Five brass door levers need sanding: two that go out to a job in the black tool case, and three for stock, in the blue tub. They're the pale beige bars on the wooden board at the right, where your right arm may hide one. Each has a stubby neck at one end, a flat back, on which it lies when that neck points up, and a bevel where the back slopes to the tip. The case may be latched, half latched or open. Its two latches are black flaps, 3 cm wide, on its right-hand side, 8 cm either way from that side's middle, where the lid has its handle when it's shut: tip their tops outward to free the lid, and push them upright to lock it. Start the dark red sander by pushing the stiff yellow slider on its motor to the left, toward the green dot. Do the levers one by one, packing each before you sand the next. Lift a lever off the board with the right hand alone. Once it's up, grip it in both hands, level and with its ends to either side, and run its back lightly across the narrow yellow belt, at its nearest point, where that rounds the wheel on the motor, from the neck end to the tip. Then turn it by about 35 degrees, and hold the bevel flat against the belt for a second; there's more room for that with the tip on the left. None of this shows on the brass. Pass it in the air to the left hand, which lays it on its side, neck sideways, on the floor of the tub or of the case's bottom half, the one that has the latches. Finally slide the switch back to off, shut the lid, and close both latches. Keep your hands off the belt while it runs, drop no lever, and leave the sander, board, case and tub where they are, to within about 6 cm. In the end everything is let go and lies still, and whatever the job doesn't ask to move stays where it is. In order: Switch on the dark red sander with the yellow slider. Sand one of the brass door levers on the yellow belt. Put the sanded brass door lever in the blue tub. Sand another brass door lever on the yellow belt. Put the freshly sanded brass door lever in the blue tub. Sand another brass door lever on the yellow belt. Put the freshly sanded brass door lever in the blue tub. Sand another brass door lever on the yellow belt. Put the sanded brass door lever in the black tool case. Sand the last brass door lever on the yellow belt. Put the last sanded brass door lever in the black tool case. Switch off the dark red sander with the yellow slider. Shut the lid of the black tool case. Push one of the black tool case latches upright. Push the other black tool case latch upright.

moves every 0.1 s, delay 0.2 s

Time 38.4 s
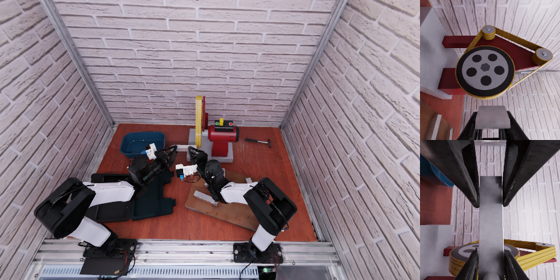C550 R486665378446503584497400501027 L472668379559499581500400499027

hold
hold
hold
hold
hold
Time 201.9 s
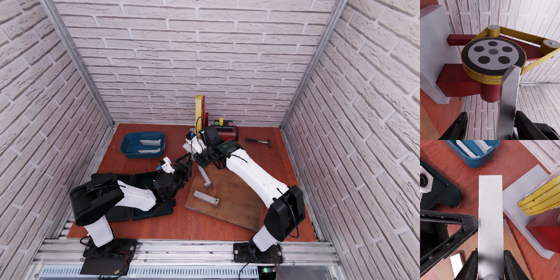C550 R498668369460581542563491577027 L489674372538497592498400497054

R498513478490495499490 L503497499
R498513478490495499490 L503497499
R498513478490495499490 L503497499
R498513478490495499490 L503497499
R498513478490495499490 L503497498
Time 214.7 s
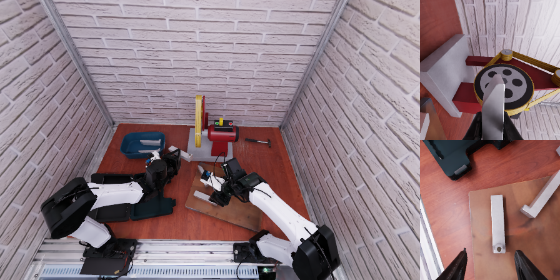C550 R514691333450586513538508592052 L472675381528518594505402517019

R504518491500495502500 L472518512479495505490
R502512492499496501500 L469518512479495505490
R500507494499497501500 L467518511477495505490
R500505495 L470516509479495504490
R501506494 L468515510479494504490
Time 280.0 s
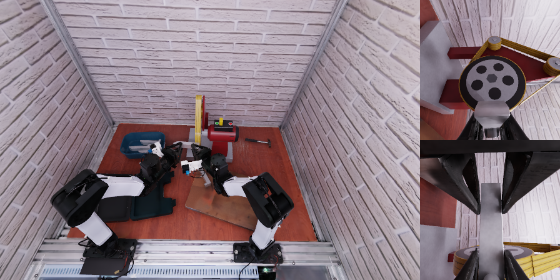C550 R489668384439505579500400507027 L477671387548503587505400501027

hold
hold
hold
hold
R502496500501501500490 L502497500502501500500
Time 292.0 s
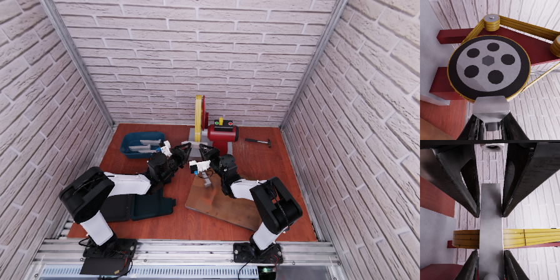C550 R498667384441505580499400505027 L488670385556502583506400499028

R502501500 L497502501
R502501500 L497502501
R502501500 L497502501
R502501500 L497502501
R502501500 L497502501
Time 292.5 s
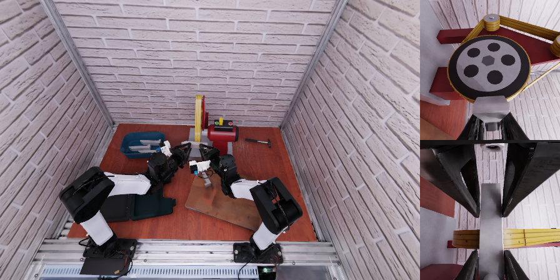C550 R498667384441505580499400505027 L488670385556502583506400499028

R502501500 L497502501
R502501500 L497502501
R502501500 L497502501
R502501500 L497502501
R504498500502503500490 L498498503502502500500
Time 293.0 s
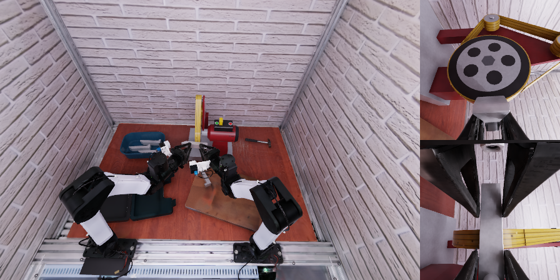C550 R498667384441505580499400505027 L488670385556502583506400499028

R505494500504506501490 L500495504504505501500
R508494500504507501490 L503494504504506501500
R511494500504507501490 L505494504504504501500
R515496500504506500490 L509496504503502501500
R518498500503505500490 L513498503
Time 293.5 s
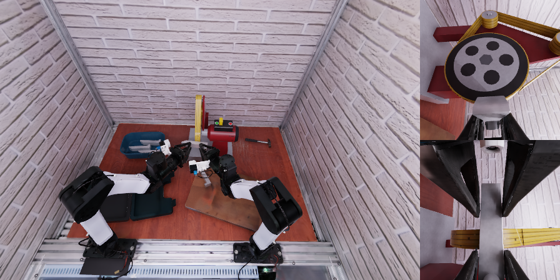C550 R498666384442503582500400504027 L488669385560501580506400497027

R520498500503504500490 L515498504
R521496500503504500490 L515496504
R521493501503503500490 L515493505503499499500
R521491501504503500490 L515491505503499499500
R521490501504503500490 L515490506503498499500
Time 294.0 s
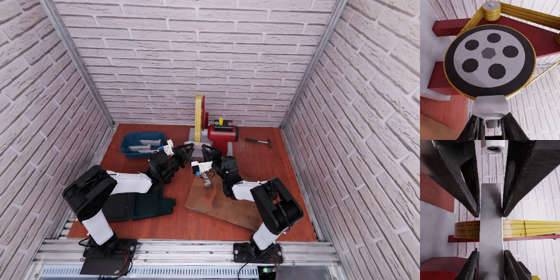C550 R502668383444504582500400505027 L491671385562502578507400497028

R521490501504504500490 L515490507503497499500
R520491501504504500490 L514490508503497498500
R520491501504503500490 L513491509503496498500
R519491501504503500490 L512491509503496498500
R519491500504503500490 L512490510503496498500
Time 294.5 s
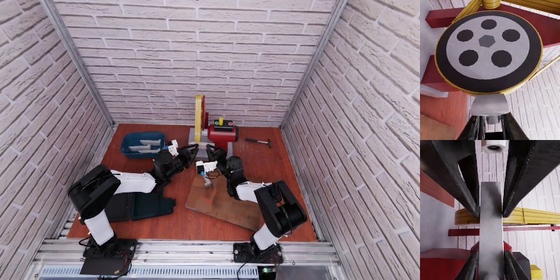C550 R507668384444504583500400505027 L497671384564503577508400497027

R518490499504503500490 L511490510503495498500
R517492499504502500490 L510491510503495498500
R514493496504503500490 L507492509503496498500
R511495493503505500490 L504492509503498498500
R508499485501511500490 L498483509505502496500
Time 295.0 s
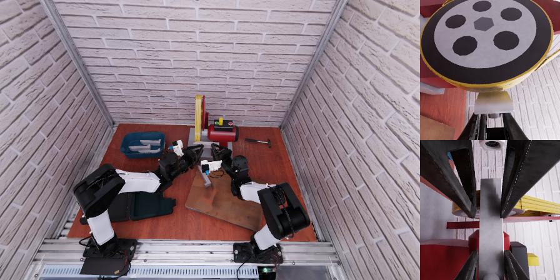C550 R513666384446503584500400503027 L503672382566504575509400497026

R504506478499516500490 L497477507506507494500
R497516473496520499490 L494477506506513494500
R486527470492519498490 L490477506506517494500
R487532478490512496490 L490477507506512495500
R491533483490514494490 L491477506506513495500
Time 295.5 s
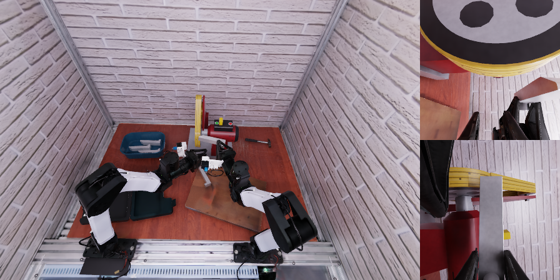C550 R518657381467491594506400493027 L506675379577507563510400498026

R491532485491514493490 L492477505506513495500
R488531485491512493490 L491476508507512495500
R482530486491508492490 L490475512507510495500
R483529490491508491490 L493475513508509494500
R481527491492508491490 L495475514508508494500
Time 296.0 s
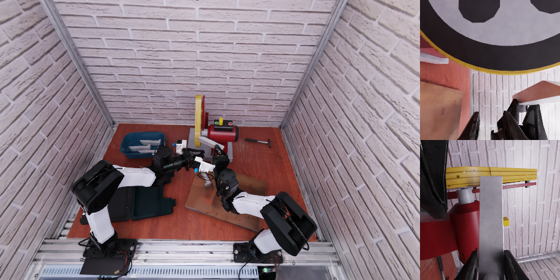C550 R517658375491493599509401494027 L504675376590507543508400499026

R479525491493504490490 L495478515508506495500
R479526492493502490490 L494479516508504495500
R480525492493502489490 L494478517508504495500
R479524494493498489490 L494479519508500496500
R478523494493494488490 L495480520508497496500
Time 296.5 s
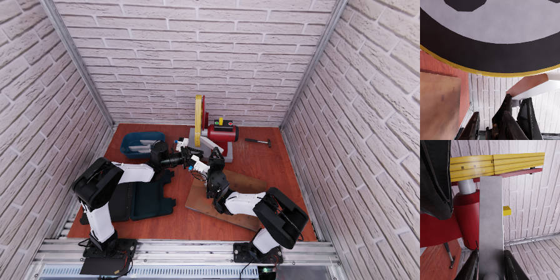C550 R517659374508495600511401494027 L503674374596505528506400498026

R479524495493491488490 L495480520508495496500
R477524496493490487490 L496480521508493496500
R475524496493488487490 L495480523508492496500
R474524496493488487490 L495480524508492496500
R476523497493488488490 L495482522507492496500
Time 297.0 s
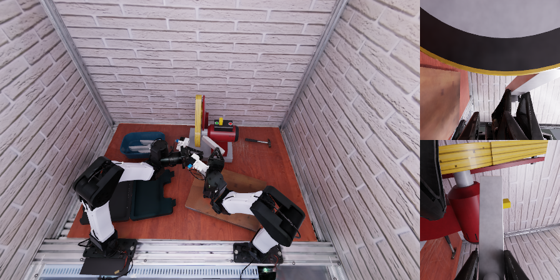C550 R518659373517495598512401493027 L503674373598505521506400498026

R481521499494490489490 L496488515505494497500
R488517499495492492490 L498493508503496498500
R493512499496495495490 L500497503
R496508499498497497490 L500498502
R496506499498497498490 L500497502501499499495
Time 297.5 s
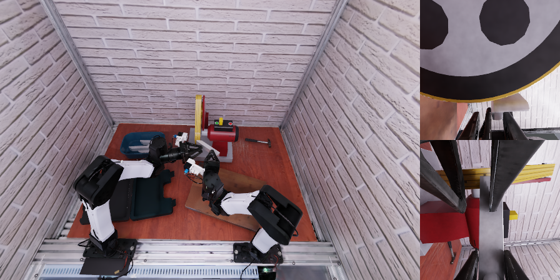C550 R513663372509499600503400498027 L502669379596501527503400492026

R496504499499497499490 L500496502501499499495
R496503499499497499490 L500496502501499499495
R496502499 L500496502501499499495
R496502499 L500496502501499499495
R496501499 L500496502501499499495
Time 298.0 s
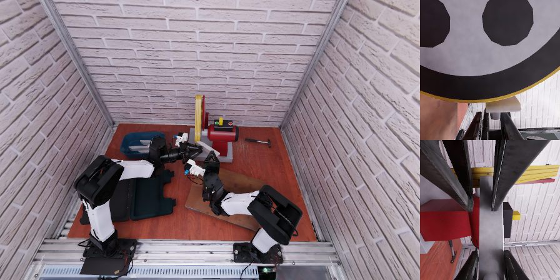C550 R513665372509500600501400500027 L502670378597501526503400493019

R496500499 L500497502501499499495
R496500499 L499497502501499499495
R496500499 L499497502501499499495
R496500499 L499496502501499499495
R496500499 L499495501501499499495
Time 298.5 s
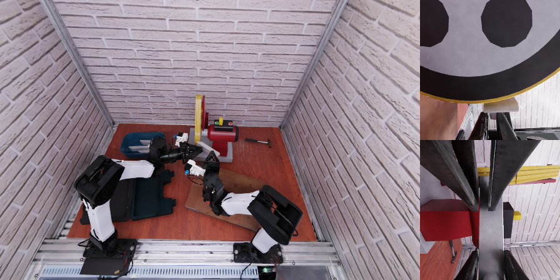C550 R513665373509501600501400500027 L502670379597501526503400493010

R496501499 L499495501
R496500498 L499496501
R496500498 L499496501
R496500499 L499496501
R496500499 L499496501
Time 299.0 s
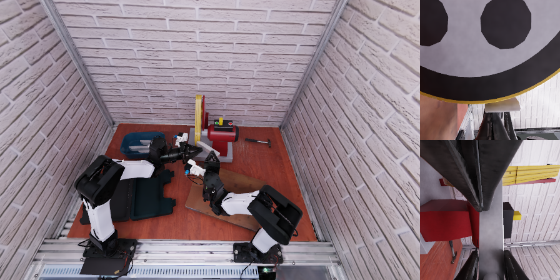C550 R513665373509500600502400500027 L502670379597501526503400493000

R496500498 L499496501
R496500498 L499496501
R496500498 L499496501
R496500499 L499496501
R496500499 L499496501
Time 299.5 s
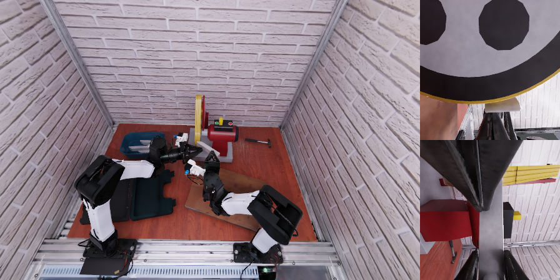C550 R513665373509500600502400500027 L502670379596501526503400493000

R496500499 L499496501
R496500498 L499496501
R496500498 L499496501
R496500499 L499496501
R496500499 L499496501
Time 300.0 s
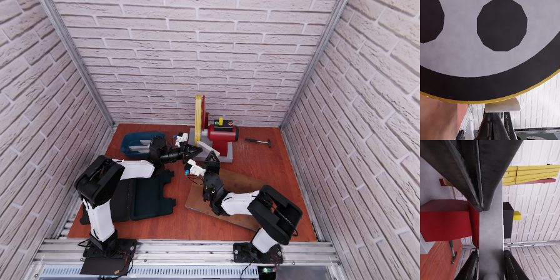C550 R513665373509500600502400500027 L502670379596501526503400493000

R496500498 L499496501
R496500499 L499496501
R496500499 L499496501
R496500499 L499496501
R496500499 L499496501
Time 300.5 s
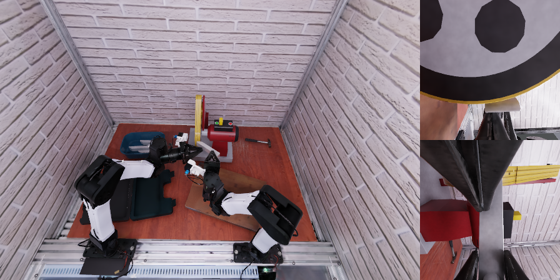C550 R513665373509500600502400500027 L502670379596501526503400493000

R496500499 L499496501
R496500498 L499496501
R496500499 L499496501
R496500499 L499496501
R496500499 L499496501
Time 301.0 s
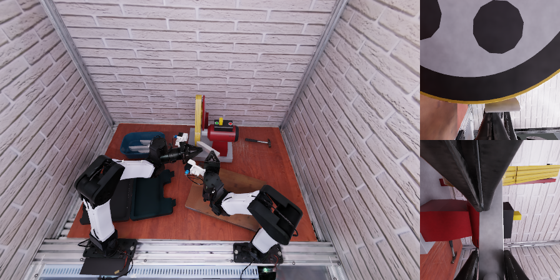C550 R513665373509500600502400500027 L502670379596501526503400493000

R496500498 L499496501
R496500499 L499496501
R496500499 L499496501
R496500499 L499496501
R496500499 L499496501
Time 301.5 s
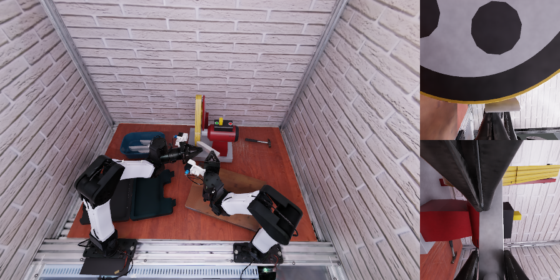C550 R513665373509500600502400500027 L502670379596501526503400493000

R496500499 L499496501
R496500499 L499496501
R496500499 L499496501
R496500498 L499496501
R496500499 L499496501
R496500499 L499496501
R496500499 L499496501
R496500499 L500496501
R496500499 L499496501
R496500499 L499496501
R496500499 L499496501
R496500499 L499496501
R496500499 L499496501
R496500499 L500496501
R496500498 L499496501
R496500499 L499496501
R496500499 L499496501
R496500499 L499496501
R496500499 L499496501
R496500499 L499496501
R496500499 L499496501
R496500499 L499496501
R496500499 L499496501
R496500499 L499496501
R496500498 L499496501
R496500499 L499496501
R496500499 L499496501
R496500499 L500496501
R496500499 L499496501
R496500499 L499496501
R496500498 L499496501
R496500499 L499496501
R496500499 L499496501
R496500499 L499496501
R496500499 L499496501
R496500499 L499496501
R496500499 L499496501
R496500499 L499496501
R496500499 L499496501
R496500499 L499496501
R496500499 L499496501
R496500499 L500496501
R496500499 L499496501
R496500499 L499496501
R496500499 L499496501
R496500499 L499496501
R496500499 L499496501
R496500499 L499496501
R496500499 L499496501
R496500499 L499496501
R496500499 L499496501
R496500499 L499496501
R496500499 L499496501
R496500498 L499496501
R496500499 L499496501
R496500499 L499496501
R496500499 L499496501
R496500499 L499496501
R496500499 L499496501
R496500499 L499496501
R496500499 L499496501
R496500499 L499496501
R496500499 L499496501
R496500499 L499496501
R496500499 L499496501
R496500499 L499496501
R496500498 L499496501
R496500499 L499496501
R496500499 L499496501
R496500499 L499496501
R496500499 L499496501
R496500499 L499496501
R496500499 L499496501
R496500499 L499496501
R496500499 L499496501
R496500499 L499496501
R496500499 L499496501
R496500499 L499496501
R496500499 L499496501
R496500499 L499496501
R496500499 L499496501
R496500499 L499496501
R496500498 L499496501
R496500499 L499496501
R496500499 L499496501
R496500499 L499496501
R496500499 L499496501
R496500499 L499496501
R496500499 L499496501
R496500499 L499496501
R496500499 L499496501
R496500499 L499496501
R496500499 L499496501
R496500499 L499496501
R496500499 L499496501
R496500499 L499496501
R496500499 L499496501
R496500499 L499496501
R496500499 L499496501
R496500499 L499496501
R496500499 L499496501
R496500499 L499496501
R496500499 L499496501
R496500499 L500496501
R496500499 L499496501
R496500499 L499496501
R499500492500499500490 L496499492500500500540
R501500486501500500490 L492502482500500500540
R498498483501498500490 L488504479499498501540
R496489483503497503490 L486505480498495501523
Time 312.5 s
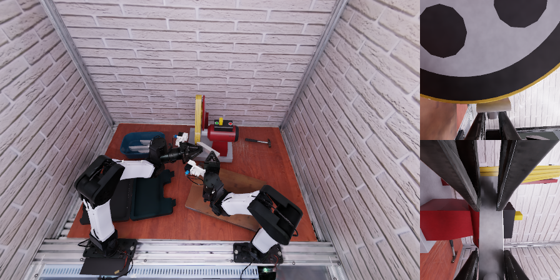C550 R513666373509501600501400501027 L502669378597500526502400492017

R493483493504495505490 L483502489499490500515
R490480501505492506490 L479504497498486500500
R484481508505488506490 L474507502497482501500
R481481512505485505490 L471508505497480501500
R478480514505483506490 L468507506497478501500
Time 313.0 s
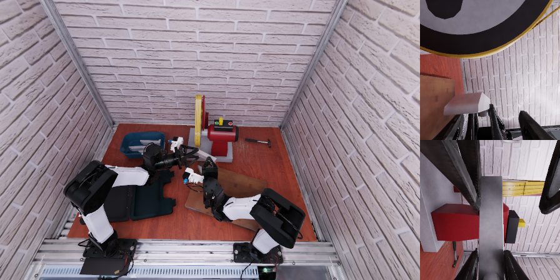C550 R508670368498505600495400505027 L497669372595498532500400491063

R476480516504483506490 L466507507497477501500
R474479517504482506490 L465506510497476500500
R473480518504482506490 L464506512497475500500
R474481517504483505490 L465507513496476500500
R476482515504484505490 L466507514495478500500
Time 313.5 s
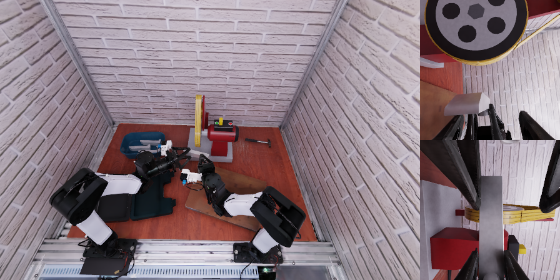C550 R501670371476506597494400505027 L489668372586497551501400493063

R480482513504487506490 L469507513496481500500
R483483510504489505490 L472507512496483501500
R485484508504491505490 L474509512496484501500
R487484507504492505490 L475508511496486501500
R487484506503492505490 L475509512496486502500
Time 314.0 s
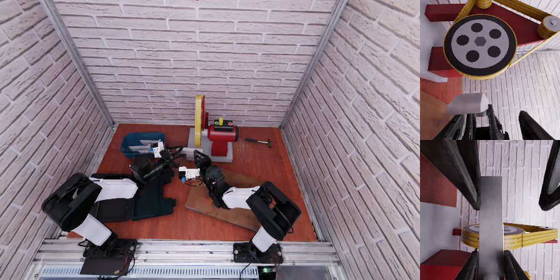C550 R493669376458507591494400504027 L480667375574496567499400495063

R489485504503493505490 L477509511496487502500
R489486504503493505490 L476510511496487502500
R488487504503493504490 L475511511496487502500
R488488503503493504490 L475512511496487503500
R490487502503494504490 L477511511496488503500
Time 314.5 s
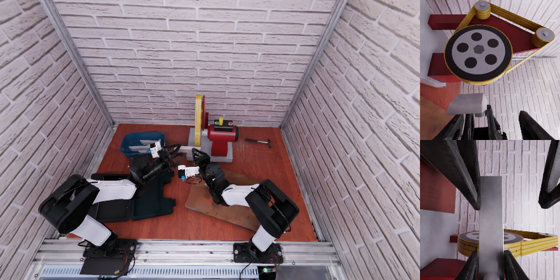C550 R490668378453506588494400504027 L478666377570495571498400496063

R492487501503495504490 L479510510496490503500
R493487501503496504490 L480511510497490503500
R493487501503496504490 L480511510497490503500
R493487501503496504490 L480511510497490503500
R493487500503496505490 L480511509497491504500
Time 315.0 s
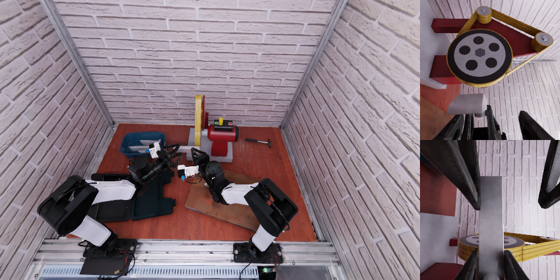C550 R489668379451506587494400504027 L477667377568496573497400497063

R494487500503497505490 L480511509497491504500
R494487500503497505490 L481511509497491504500
R494487501503497505490 L481511509497491504500
R494487501503497504490 L481511509497491504500
R494487501503497505490 L481511509497491503500
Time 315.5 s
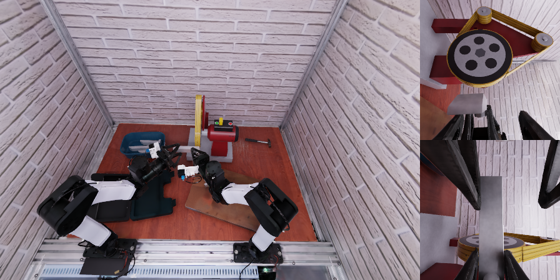C550 R489668379451506587494400504027 L477667377568496573497400497063

R494487501503497504490 L481511510497491503500
R494487501503497504490 L481511509497491503500
R494487501503497504490 L481511509498491504500
R494487501503497504490 L481511510498491504500
R494487500503497504490 L481511510498491504500
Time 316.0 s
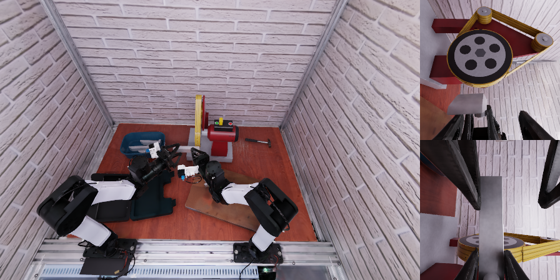C550 R489668379451507587494400504027 L477667377568496573497400497063

R494487501503497505490 L481511509498491504500
R494487501503497505490 L481511509498491504500
R494487501503497504490 L481511509498491504500
R494487501503497504490 L481511510498491504500
R494487501503497504490 L481511509498491504500
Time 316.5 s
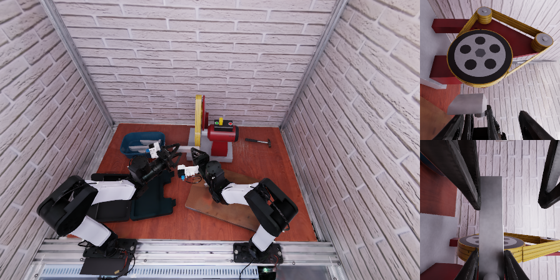C550 R489668379451507587494400504027 L477667377568496573497400497063

R494487501503497504490 L481511509498491504500
R494487500503497505490 L481511509498491504500
R494487501503497505490 L481511509498491504500
R494487501503497504490 L481511509498491504500
R494487501503497504490 L481511509498491504500
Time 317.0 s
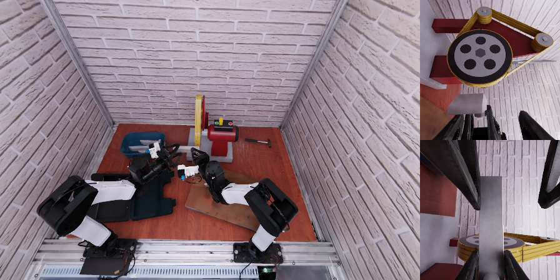C550 R489668379451507587494400504027 L477667377568496573497400497063

R494487500503497505490 L481511509498491504500
R494487501503497505490 L481511509498491504500
R494487501503497504490 L481511509498491504500
R494487500503497504490 L481511509498491504500
R494487501503497504490 L481511509498491504500
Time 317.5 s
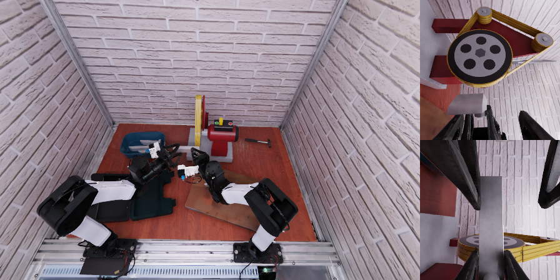C550 R489668379451507587494400504027 L477667377568496573497400497063

R494487501503497504490 L481511509498491504500
R494487500503497504490 L481511509498491504500
R494487501503497504490 L481511509498491504500
R494487501503497505490 L481511509498491504500
R494487501503497504490 L481511509498491504500
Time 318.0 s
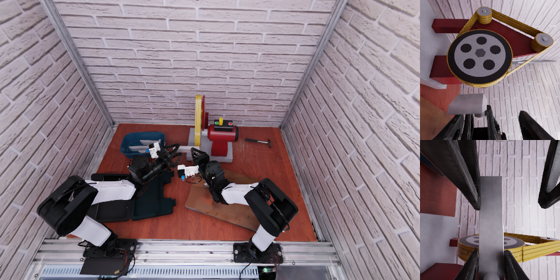C550 R489668379451507587494400504027 L477667377568496573497400497063

R494487500503497504490 L481511509498491504500
R494487501503497504490 L481511509498491504500
R494487501503497505490 L481511509498491504500
R494487501503497505490 L481511509498491504500
R494487501503497504490 L481511509497491504500
R494487500503497504490 L481511509498491504500
R494487501503497504490 L481511509498491504500
R494487501503497505490 L481511509498491504500
R494487501503497505490 L481511509498491504500
R494487501503497504490 L481511509498491504500
R494487501503497504490 L481511509498491504500
R494487501503497505490 L481511509498491504500
R494487501503497505490 L481511509498491504500
R494487501503497504490 L481511509498491504500
R494487501503497504490 L480511506498491504513
R494487501503497504490 L479511503498491504513
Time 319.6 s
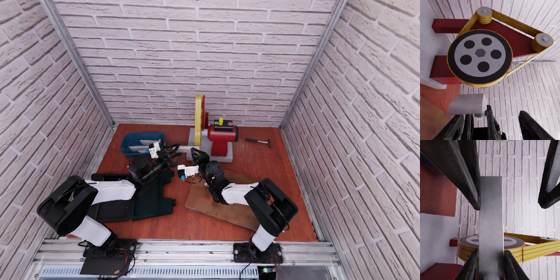C550 R489668379451507587494400504027 L477667377568496573497400497063

R494486500504497505490 L479512500497491504507
R495484501504498505490 L480513501497491504500
R497484503504499506490 L481513500497491504500
R499484504504500506490 L482513499497492504500
R500484504504501506490 L482513499497492504500
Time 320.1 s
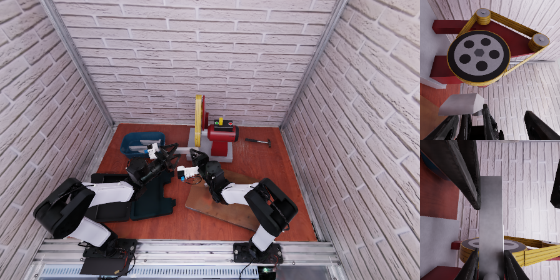C550 R488669378448508585493400505027 L475666375567495574497400497075

R501484505504502505490 L484513500497492504500
R503484506505503505490 L485514502497493504500
R503484507504504505490 L486513503497493504500
R504484507504504505490 L486514503497494504500
R504484507505504505490 L486514503497494504500
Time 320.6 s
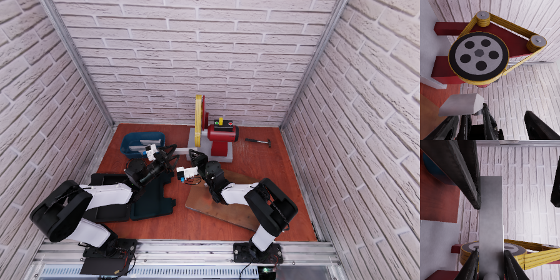C550 R487669377445508583493400505027 L474666374566495575497400497075

R504484507505504505490 L487513503497494504500
R504484507505504505490 L487513503497494504500
R504484507505504505490 L486514503497494504500
R504484507505504505490 L486514503497494504500
R504484507505504505490 L486514503497494504500
